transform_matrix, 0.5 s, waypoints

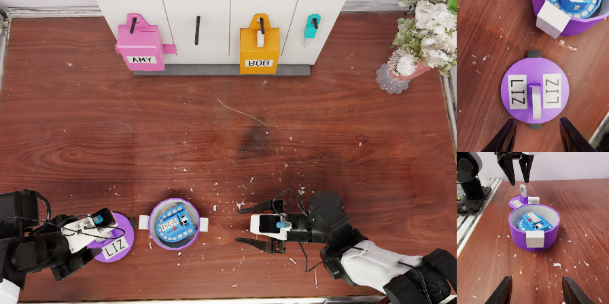R 197 -34 72, 7 96 -27, 100 -8 -1, 50. L 173 276 81, 14 -30 -94, -87 -48 2, 45. Camera 159 2 859, 24 -1 -97, -2 -100 1
right matrix: 0.035 0.997 0.072 0.197 0.266 -0.079 0.961 -0.034 0.963 -0.015 -0.268 0.072; gripper: 0.050
left matrix: 0.464 -0.875 0.141 0.173 -0.823 -0.484 -0.296 0.276 0.327 0.021 -0.945 0.081; gripper: 0.045

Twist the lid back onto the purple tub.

right matrix: 0.035 0.997 0.072 0.197 0.266 -0.079 0.961 -0.034 0.963 -0.014 -0.268 0.072
left matrix: 0.459 -0.873 0.165 0.180 -0.823 -0.488 -0.290 0.258 0.333 -0.002 -0.943 0.033; gripper: 0.046
